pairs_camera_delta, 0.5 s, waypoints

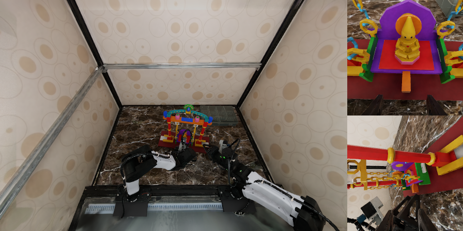R 204 204 805, -51 -35 78, 35 75 56, 29. L 67 229 895, 14 -26 96, 99 11 -11, 52. Camera 897, 0 -65 -76

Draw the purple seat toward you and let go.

R: position x=+0 y=+0 z=+0 rotation rx=-0.5 ry=+0.2 rz=-0.3 grip=+1 | L: position x=+9 y=-5 z=+24 rotation rx=-0.3 ry=+2.0 rz=+0.9 grip=-16
